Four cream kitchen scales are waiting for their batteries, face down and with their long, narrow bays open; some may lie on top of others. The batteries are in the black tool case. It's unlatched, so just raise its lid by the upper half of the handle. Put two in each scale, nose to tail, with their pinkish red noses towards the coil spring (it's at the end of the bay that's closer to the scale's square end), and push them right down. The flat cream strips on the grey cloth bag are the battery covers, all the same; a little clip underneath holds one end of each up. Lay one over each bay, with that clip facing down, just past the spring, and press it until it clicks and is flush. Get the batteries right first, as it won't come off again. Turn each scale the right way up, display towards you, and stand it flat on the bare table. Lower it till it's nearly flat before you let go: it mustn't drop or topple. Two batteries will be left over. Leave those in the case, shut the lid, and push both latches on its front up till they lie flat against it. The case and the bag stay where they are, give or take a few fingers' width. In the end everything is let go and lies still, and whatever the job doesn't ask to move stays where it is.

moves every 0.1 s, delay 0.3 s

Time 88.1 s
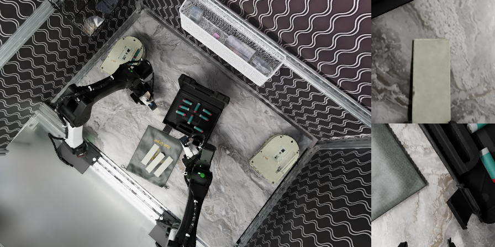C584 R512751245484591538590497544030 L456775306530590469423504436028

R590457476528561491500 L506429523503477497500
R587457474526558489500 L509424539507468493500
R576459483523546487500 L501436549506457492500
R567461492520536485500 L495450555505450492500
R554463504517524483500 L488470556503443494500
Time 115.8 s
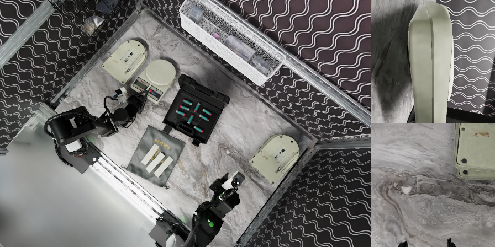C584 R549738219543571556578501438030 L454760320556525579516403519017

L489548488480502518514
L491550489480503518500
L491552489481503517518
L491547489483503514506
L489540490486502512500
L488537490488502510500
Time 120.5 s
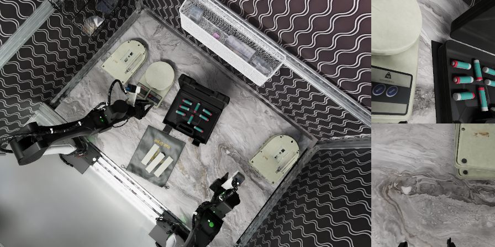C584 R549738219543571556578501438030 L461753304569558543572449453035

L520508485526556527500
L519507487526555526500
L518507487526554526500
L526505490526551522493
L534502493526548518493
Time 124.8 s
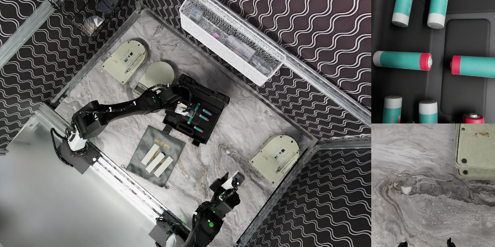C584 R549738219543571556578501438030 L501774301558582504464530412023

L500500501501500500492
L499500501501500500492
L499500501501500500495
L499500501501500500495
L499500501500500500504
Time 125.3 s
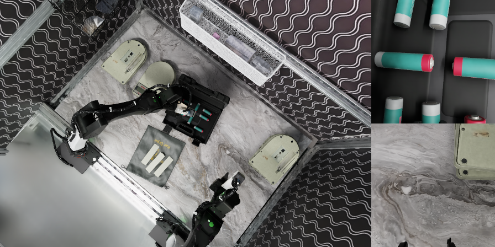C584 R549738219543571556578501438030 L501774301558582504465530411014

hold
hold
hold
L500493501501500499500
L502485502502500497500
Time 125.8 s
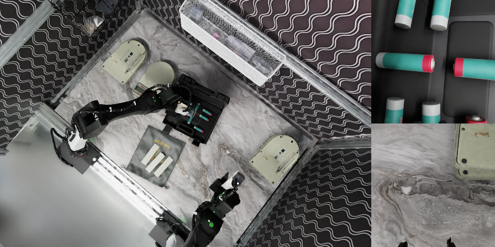C584 R549738219543571556578501438030 L502773301558581504465530411014

L504474502503499495500
L505462501505499492500
L502449493506498489500
L499437485506497486500
L486436487503491486500
L475441495500486486500
L453460514496477490500
L437477528492471493500
L430487542490466495500
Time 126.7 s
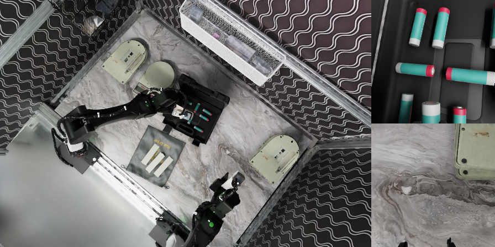C584 R549738219543571556578501438030 L499760296565575509470536412014

L430490548490464495500
L440488554490464494500
L447487558490464493500
L452489564490464494500
L452492565490464495500
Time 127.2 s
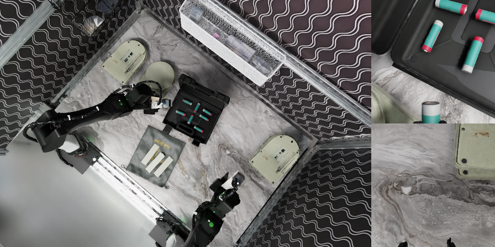C584 R549738219543571556578501438030 L476756305562575523501528404014

L454492565490465495500
L456492568490465495500
L461493569492468494500
L463495567494471494500
L470502554495477496500
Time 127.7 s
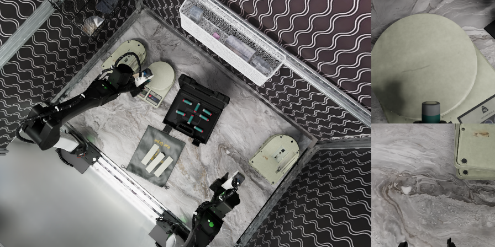C584 R549738219543571556578501438030 L454754333551575542549514414014

L475508543496482497500
L481514527496488499500
L484517518496492500500
L489508513499495500500
L494499510501496499500
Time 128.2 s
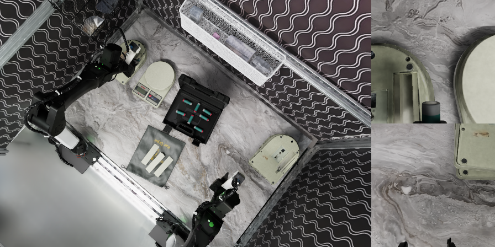C584 R549738219543571556578501438030 L441756356540576550574505433014

L498493509502497499500
L499491508503498499500
L499491508503498499500
L499492508503498499500
L499492507502498499500
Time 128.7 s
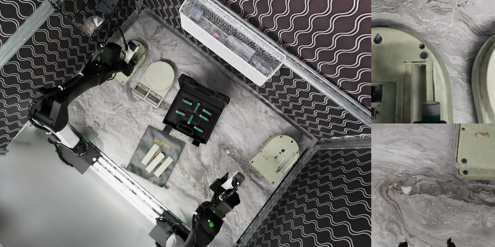C584 R549738219543571556578501438030 L438762358537579548577503436014

L498494506
L498496504
L498499501
hold
hold
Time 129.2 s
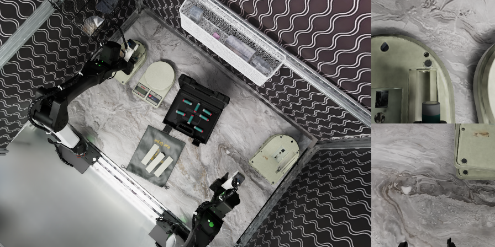C584 R549738219543571556578501438030 L438759360538578551578503437014

hold
L503504505
L506507511501499500500
L508511516
L508516517
L507516513
L506514510
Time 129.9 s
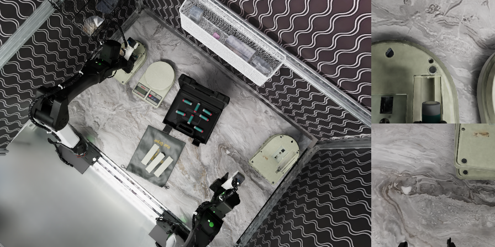C584 R549738219543571556578501438030 L439759362537577552578504438014

L503514505
L502514503
L502512501
L501510499
L500510497
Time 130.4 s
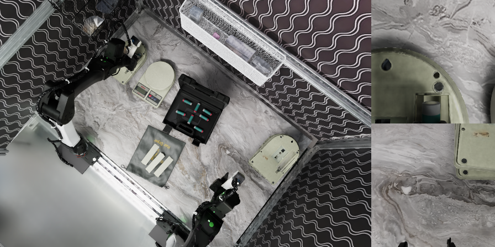C584 R549738219543571556578501438030 L441764366537577552579504438014

L499510497
L499511496
L499511496497500501500
L499511495497500501500
L499509495
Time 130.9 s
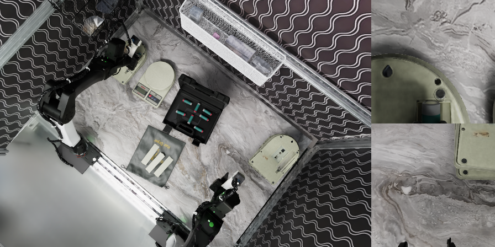C584 R549738219543571556578501438030 L441764367537576553579504439014

L499506496
L500503497
L500502498
L500502498
L500502498
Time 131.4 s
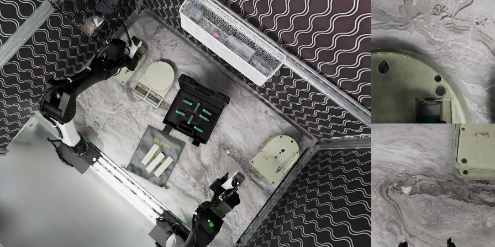C584 R549738219543571556578501438030 L441767367537577552579504439014

L500502498
L500502498
L499502498
L499502498
L499502498
L500502498
hold
L500498501
L500498501
L500498501
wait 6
L501499501501500500514
L501499501501500500509
L501499501501500500505
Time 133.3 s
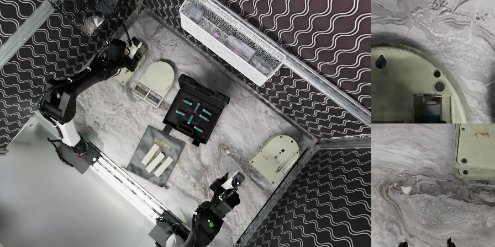C584 R549738219543571556578501438030 L441768366536578551579503439014

hold
hold
L499499502
L499493500
L498487499
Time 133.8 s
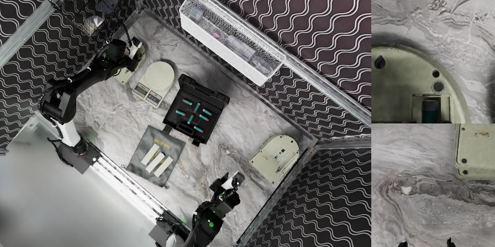C584 R549738219543571556578501438030 L441767366537578551579503439021

L492481490
L486475482500500500500
L484472478
L486469481
L490475490
L493485494
L495491497
L496493497
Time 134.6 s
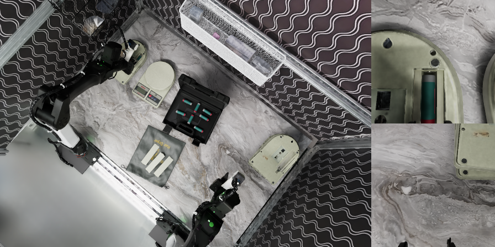C584 R549738219543571556578501438030 L437762360536578551579504439021

L497492497
L497492498
L498491498
L499491499
L501494499
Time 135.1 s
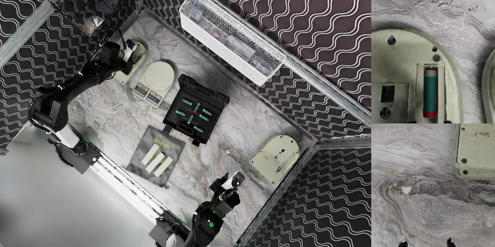C584 R549738219543571556578501438030 L436761360535578551579504439021

L501498499
hold
L501502500
hold
hold
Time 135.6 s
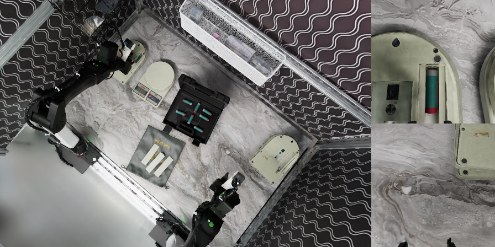C584 R549738219543571556578501438030 L436758359536578552579504439021

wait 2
L500496497500497500500
L501491493500494501500
L512483478502492500500
L523475465504491499500
L536479448504492498500
L539486442503491498500
L535496441502489499500
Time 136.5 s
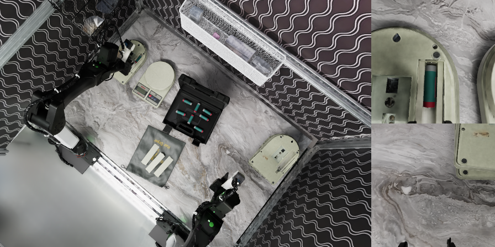C584 R549738219543571556578501438030 L437757356534578552581504441021

L532501442502488500500
L532501443502488500500
L531499443503488500500
L534498447503488500506
L537498451503488501506
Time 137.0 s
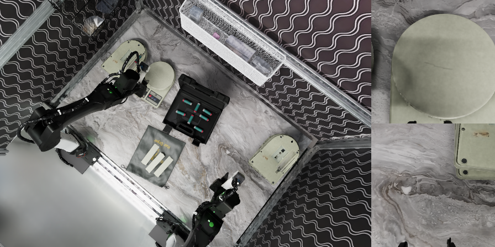C584 R549738219543571556578501438030 L456754329535577554581504442021

L546497461504488501505
L553500469504488502500
L558502472505489501500
L561502474505490500500
L563505475505492497500
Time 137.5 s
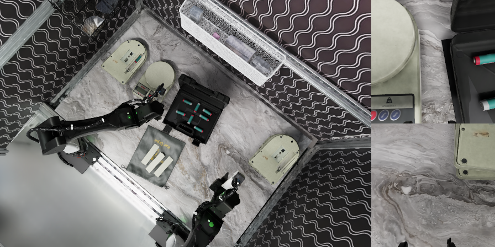C584 R549738219543571556578501438030 L473753307534576555583504444027

L563509477505493495500
L545523487504494497500
L530534495504495500500
L513536507503495503500
L509529514504495503500
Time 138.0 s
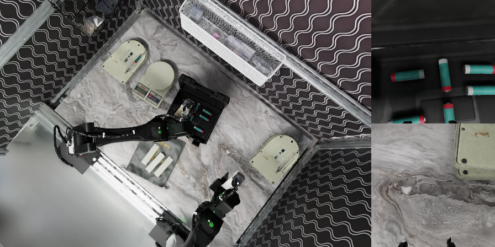C584 R549738219543571556578501438030 L502753294536573558585501447028

L507514514504495501500
L505504513504495499500
L504500510504496499500
L502501507504496499500
L502501506504497499500
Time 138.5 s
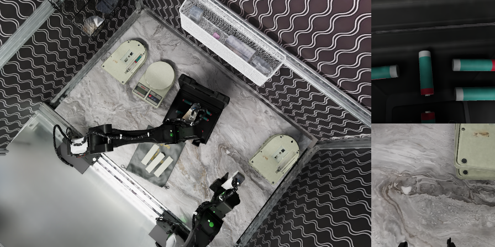C584 R549738219543571556578501438030 L510765292533575558585503448028

L502502506504497499500
L502502505504497500500
L501503504503498500500
L500502502
hold
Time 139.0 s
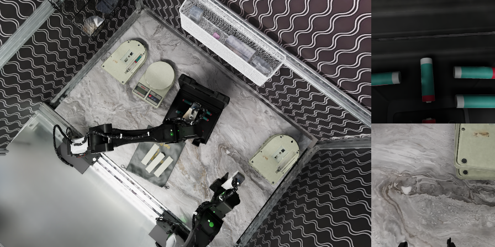C584 R549738219543571556578501438030 L510764293533573559586503449028

hold
L499501499
L499502498
L499502498
L499502498
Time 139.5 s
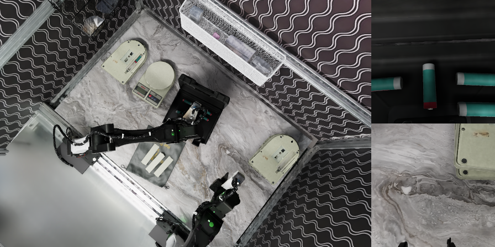C584 R549738219543571556578501438030 L510764295532571562587504451028

L499502499
L499502499
L499502499
L503507506499498501500
L507512513499496500500
L510515516499496500500
L509515519500496500500
L507512518
L507508516
L507507514
L508508514
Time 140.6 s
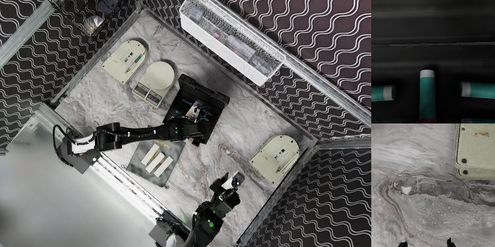C584 R549738219543571556578501438030 L513770298530572563588504453028

L507504511
L507500508
L505499505
L505499504
L505499504
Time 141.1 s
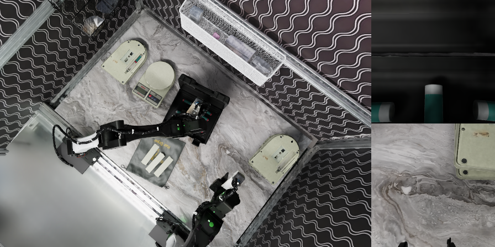C584 R549738219543571556578501438030 L513774302528572564589504455028

L505499504
L504499503499500500494
L502499502499500500494
L501500499499501501488
L498501498499501501488
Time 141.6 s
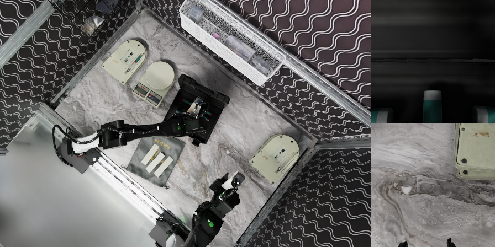C584 R549738219543571556578501438030 L514774303529571564589504455027

L498502498499501502490
L498501498499500501492
L498501498499500501495
L498501498499500501495
L498501499499500501504
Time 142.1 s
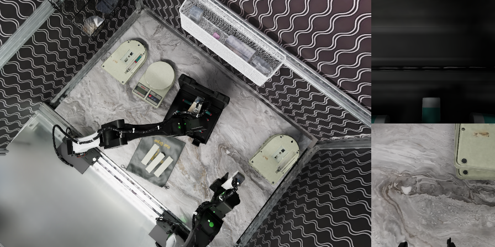C584 R549738219543571556578501438030 L515774304529571564589503455014

L498501499
L498501499
L499501499
hold
L499501499
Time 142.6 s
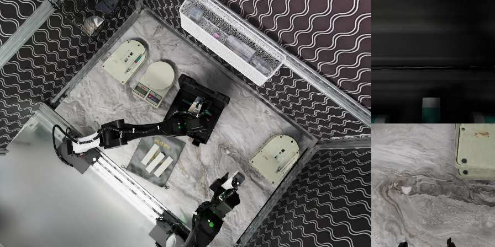C584 R549738219543571556578501438030 L515774304529571564589504455013

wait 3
L501493500500500498500
L502485501501499497500
L502475498501499494500
L502465496502498492500
L499457486502499490500
L497449477503499488500
L496437472503502484500
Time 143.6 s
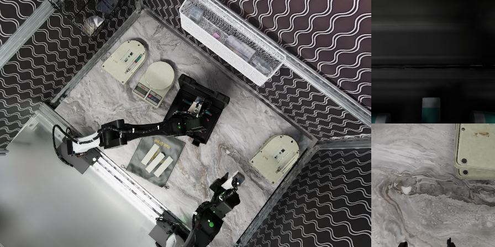C584 R549738219543571556578501438030 L514774303529572563589504455013

L499427468503505481500
L476438490501506486500
L456453513500506491500
L438469528499506497500
L434476537499506499500
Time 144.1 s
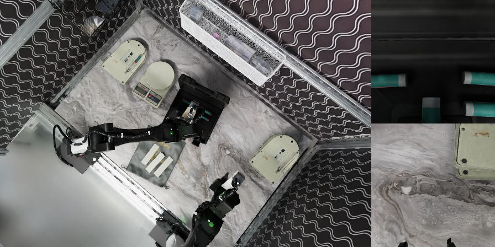C584 R549738219543571556578501438030 L509765295532572561588501453014

L438478536499508499500
L442478532499511499500
L448478537499512499500
L452480544499513499500
L455483552500512500500
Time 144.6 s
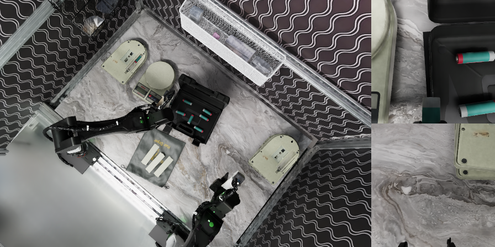C584 R549738219543571556578501438030 L477759304531579553586501449014

L455488554500513502500
L456488556500512502500
L457487558501512502500
L464482562504511500500
L471481568507510499500
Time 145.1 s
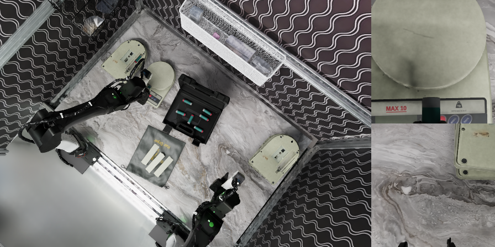C584 R549738219543571556578501438030 L452758324529584545583501444014

L479494556507509499500
L483505543506507500500
L490512526504506500500
L495511521504505499500
L501501518506504498500
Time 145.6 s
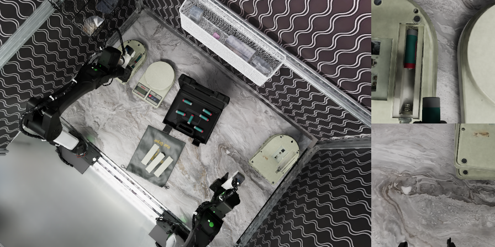C584 R549738219543571556578501438030 L433757347528586542581502442014

L505493517508503497500
L508489515509503497500
L508488515508502497500
L507489514508502497500
L507489514508501497500
